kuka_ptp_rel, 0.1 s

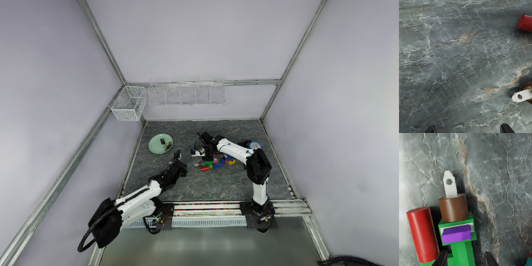R joints 42 113 91 -54 -11 -47, 298 9 86, 5 31 -95, 100 -2 5, 29. L joints -41 57 24 -11 -20 -30, 245 161 87, 72 -19 -67, -11 -98 16, 48. Camera -108 38 889, 62 0 -78, -2 -100 -1

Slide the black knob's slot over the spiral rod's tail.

R: PTP_REL {A1 -0.74, A2 -1.75, A3 -3.06, A4 2.75, A5 -1.21, A6 0.72}
R: GRIP(30.4)
L: PTP_REL {A1 3.37, A2 1.42, A3 0.14, A4 2.43, A5 2.06, A6 1.63}
L: GRIP(47.7)
